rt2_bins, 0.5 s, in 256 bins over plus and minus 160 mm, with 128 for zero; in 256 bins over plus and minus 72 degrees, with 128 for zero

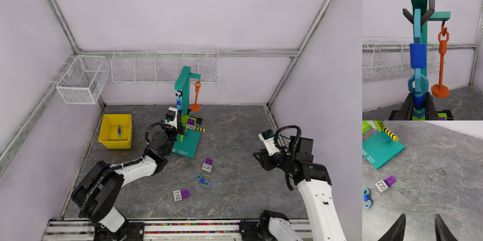R 257 -288 213, 66 28 -70, 40 -92 1, 39. L 410 57 312, 92 -31 23, -32 -95 -1, 15. Camera -102 56 877, 63 -1 -77, -1 -100 1

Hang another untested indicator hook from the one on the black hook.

0 128 128 128 128 128 128 146 128 128 121 128 128 128 255
